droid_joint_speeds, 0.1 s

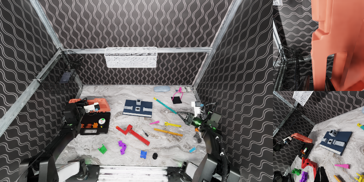R joints -29 69 38 -11 -77 5, 300 -286 221, 62 77 -16, 45 -52 -72, 0. L joints 6 69 34 20 3 91, 392 339 222, 96 5 -26, -26 -1 -97, 26. Camera -82 -44 870, 66 4 -75, 3 -100 -3

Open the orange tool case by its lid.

[0.00, 0.00, 0.00, 0.00, 0.00, 0.00, 1.00, 0.00, 0.00, 0.00, 0.00, 0.00, 0.00, 0.73]
